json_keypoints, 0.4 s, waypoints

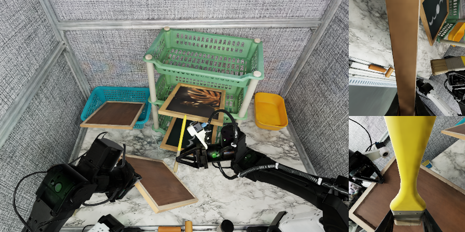R 204 53 273, -4 99 -15, 73 -8 -68, 37. L 118 192 291, 34 -45 -83, 54 -62 56, 14. Camera -127 70 893, 64 0 -77, -1 -100 -1
{"right": {"points": [208.8, -65.7, 291.7, 183.4, 55.0, 292.9, 225.1, 50.6, 253.9]}, "left": {"points": [76.5, 246.1, 390.3, 127.0, 181.7, 300.9, 108.5, 202.9, 281.7]}}

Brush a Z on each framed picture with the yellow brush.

{"right": {"points": [213.5, -14.2, 271.8, 218.5, 105.9, 277.8, 233.4, 104.3, 264.6]}, "left": {"points": [78.6, 250.2, 371.0, 125.1, 191.6, 276.6, 114.7, 204.6, 265.5]}}
